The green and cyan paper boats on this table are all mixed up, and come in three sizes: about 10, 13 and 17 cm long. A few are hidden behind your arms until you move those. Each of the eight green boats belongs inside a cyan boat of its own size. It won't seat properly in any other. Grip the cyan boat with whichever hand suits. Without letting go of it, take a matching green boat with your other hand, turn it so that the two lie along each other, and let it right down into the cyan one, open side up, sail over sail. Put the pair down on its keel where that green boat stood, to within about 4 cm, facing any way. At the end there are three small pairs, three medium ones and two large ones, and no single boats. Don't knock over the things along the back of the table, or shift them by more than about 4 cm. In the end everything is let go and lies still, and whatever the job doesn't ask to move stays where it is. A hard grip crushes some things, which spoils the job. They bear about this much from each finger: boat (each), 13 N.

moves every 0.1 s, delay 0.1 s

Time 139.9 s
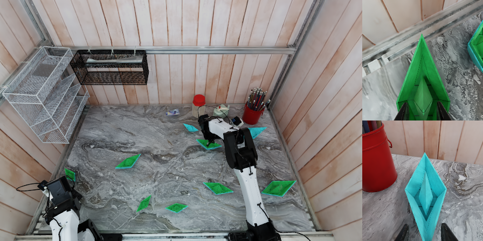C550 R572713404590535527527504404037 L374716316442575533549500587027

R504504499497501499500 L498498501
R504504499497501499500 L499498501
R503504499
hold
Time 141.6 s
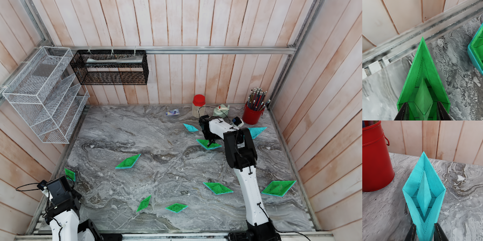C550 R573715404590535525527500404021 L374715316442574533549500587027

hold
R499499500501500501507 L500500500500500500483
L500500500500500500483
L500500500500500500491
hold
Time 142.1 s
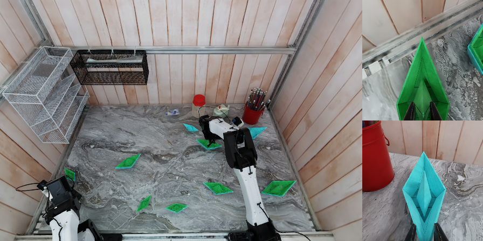C550 R573715404590535525527500404021 L374715316442574533549500587012

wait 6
R500494501501499500500
R500489501503499500500
R500481501504500500500 L499498501501500501500
R500474502504500500500 L498495503
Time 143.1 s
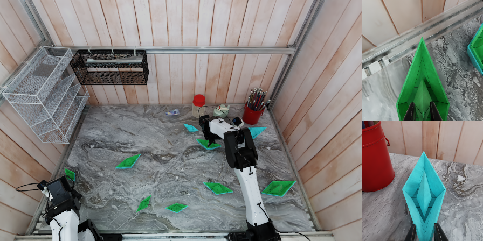C550 R573714404590535526527502404021 L374715316441574533549500587012

R500470502 L497491503502500502500
R500468501 L497486502503500502500
R489462493500495501500 L498480501
R479458484499489502500 L500475501501501501500
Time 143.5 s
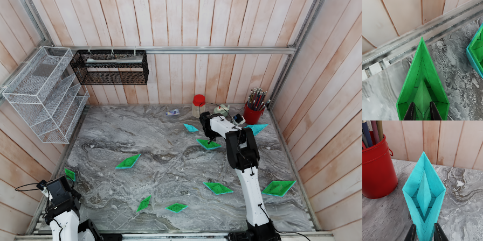C550 R573708404590535527527504404021 L374714316440573534549499587012

R466456472497482501500 L508474502497507500500
R452457468498476502500 L516477504493513499500
R441462469498469502500 L525478505492521498500
R438468470498465502500 L531479507492526497500
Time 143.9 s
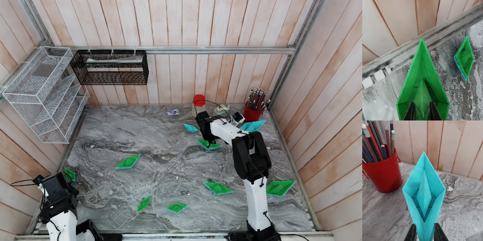C550 R564693393583536541543502410021 L375705318441571538554499584012

R432471475498459502500 L535479507493531497500
R426471481498454502500 L539480507494534496500
R419474486498448502500 L542480507494537497500
R414477489499443502500 L545479507495540497500
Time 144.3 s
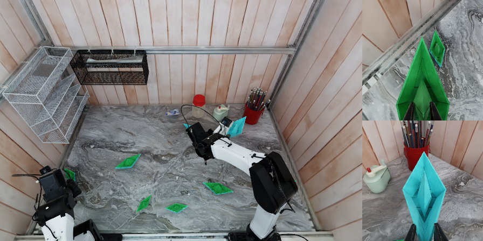C550 R545684380559540570577500436021 L382697321452573549574503567012

R410483488500437501500 L546480506494541497500
R405487486501433501500 L546481505494542497500
R401490481502428500500 L546481503495543497500
R398491475503425501500 L547482501495545497500
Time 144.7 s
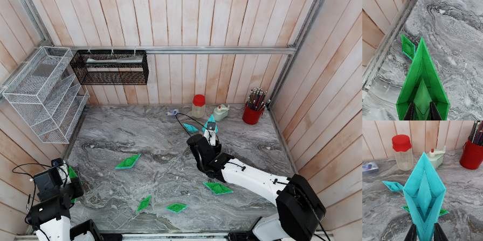C550 R523681373510545589599500489021 L393689323472575560593505537012

R399501470503423500500 L547482499496545497500
R401508465502422500500 L546481497497545497500
R406511460502422502500 L544481495498545498500
R412513456502422503500 L543482494499545498500
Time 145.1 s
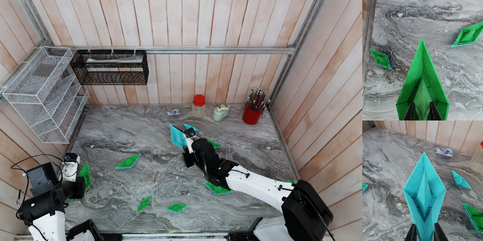C550 R498685363451549572583499556021 L403683324496578562600507497012

R418512455502424505500 L541483492500545498500
R421504455503425509500 L539484491500545497500
R425503456503429512500 L536486490501544498500
R432509455501432513500 L536488491501544498500
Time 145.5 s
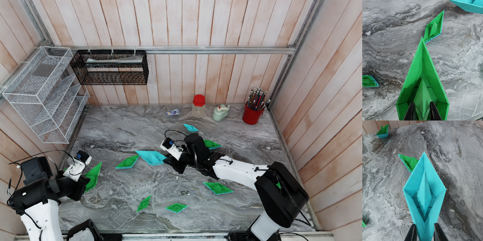C550 R476694353418552523528503596021 L411678323518580557590509458012

R440516456499438514500 L534492492501541498500
R446519457498444515500 L531494494501539499500
R454518459498452516500 L529501499500533498500
R461516464498460516500 L527505504500528498500
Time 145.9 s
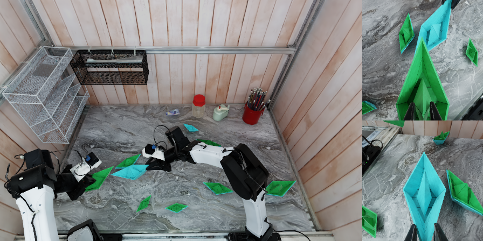C550 R457701346414545475474503597021 L417678323535583544568510427012

R475514476498474512500 L528511512499516495500
R486514486498486509500 L529517519499506493500
R495511490498492506500 L527520517497500492500
R497510491497494505500 L524520514495498493500
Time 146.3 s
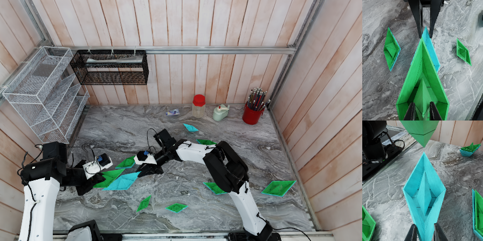C550 R449706341418539457454500589021 L425682327544583536552510415012

R497511491497494504500 L519514509495498494500
R498512491496495503500 L516512503494500495500
R498512491496495503500 L511508499495499496500
R498510491496495503500 L508506497496499496500
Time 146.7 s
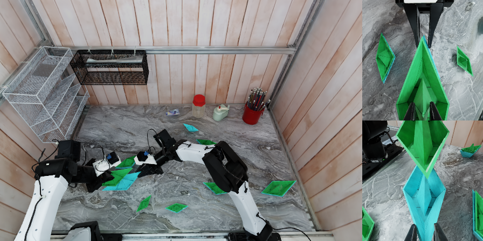C550 R449706341418539457453499588021 L430687330546583533552505414012

R498510491496495503500 L506503496497500496500
R498510491496495503500 L505503495497500496500
R498510491496495503500 L506502494496500496500
R499508492496496502500 L506502494496500496500
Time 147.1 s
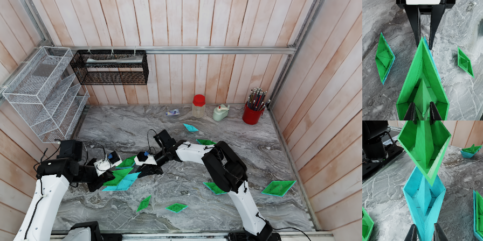C550 R449707341419538456452499588021 L430687331546583533552505415012

R499503493498497502500 L505502495497500497500
R499498495 L505501495497501497500
R499497498 L505500495498501497500
L504499497
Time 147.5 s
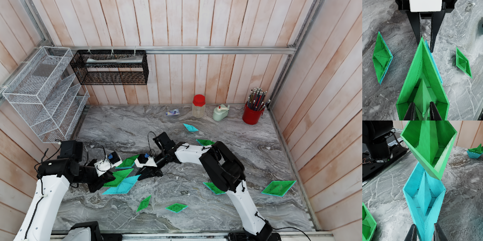C550 R449709339419535452449501586021 L431688330547583532553503415012

L503500498
hold
hold
hold
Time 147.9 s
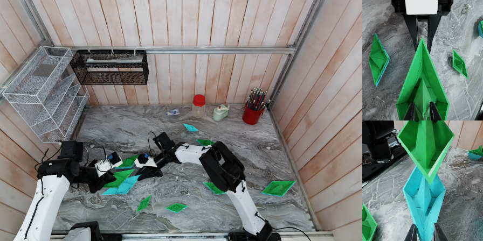C550 R448709339419535452449500586021 L432688329548582530552501415012

hold
L502500503
L504501506500498500500
L506502507
L505502509500498500500
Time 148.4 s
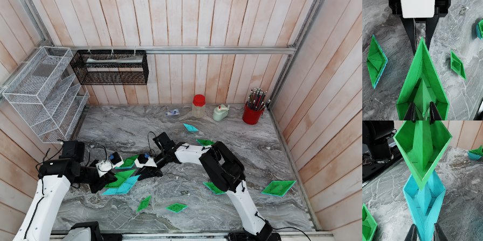C550 R448709339419535452449500586021 L433688329549582530552500414012

L502505509
L499507509502499502500
L498511509505500499500
L498514510507500497500
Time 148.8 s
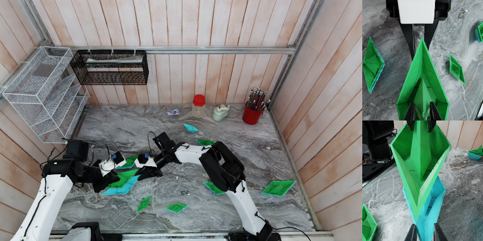C550 R448709339419535452449500586021 L435690330550581529552498415012

L498517510509500494500
L498516511511501493500
L498514511511501494500
L498514510509501496500
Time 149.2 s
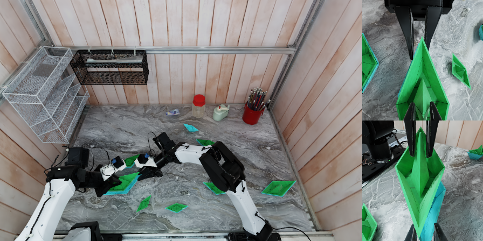C550 R449709339419535452449501586021 L435698330555578530553496415012

L498512508508501498500
L497511507506500500500
L497507506505500501500
L497505505504500501500
